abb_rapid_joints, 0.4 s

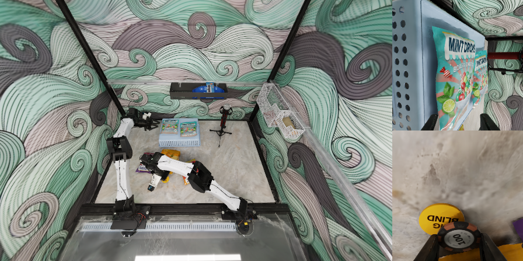R joints 66 146 132 -73 0 -89, 202 160 38, 3 6 -100, 40 91 7, 39. L joints 8 147 135 -55 61 -19, 569 238 140, 31 -84 -45, 3 -47 88, 37. Camera -118 -49 894, 64 -1 -77, -1 -100 1
T_ROB_R: MoveAbsJ [66.1,145.7,132.5,-72.7,-0.4,-89.3], vmax, fine, tool0;
T_ROB_R: g_MoveTo 38.9;
T_ROB_L: MoveAbsJ [7.7,146.6,135.3,-54.7,60.5,-19.1], vmax, fine, tool0;
T_ROB_L: g_MoveTo 37.2;

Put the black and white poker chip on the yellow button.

T_ROB_R: MoveAbsJ [65.7,146.1,129.6,-73.1,-0.6,-89.7], vmax, fine, tool0;
T_ROB_R: g_MoveTo 32.7;
